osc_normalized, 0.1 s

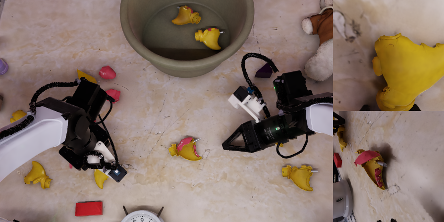R 246 -110 48, -14 81 -58, 34 -51 -79, 10. L 228 215 16, -1 -1 -100, -78 63 1, 39. Camera -7 -1 850, 39 4 -92, 2 -100 -4

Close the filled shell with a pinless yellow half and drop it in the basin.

[0.000, 0.000, 0.000, 0.000, 0.000, 0.000, 0.80, -0.001, 0.003, -0.003, 0.000, 0.000, 0.000, 0.18]
